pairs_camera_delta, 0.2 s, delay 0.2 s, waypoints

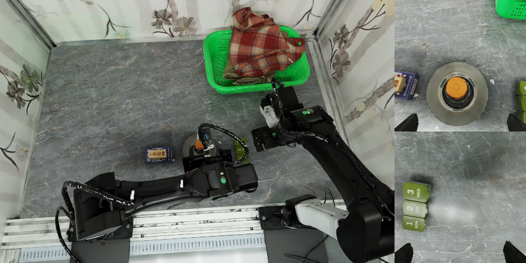R 235 25 796, -4 21 98, 96 -25 10, 94. L 24 71 766, -13 -36 92, 98 -19 7, 95. Camera 865, -1 -36 -93

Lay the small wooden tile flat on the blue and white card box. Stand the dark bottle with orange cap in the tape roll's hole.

R: position x=+1 y=+0 z=+0 grip=+1 | L: position x=-3 y=-2 z=-45 rotation rx=-0.6 ry=-0.2 rz=-0.6 grip=+1
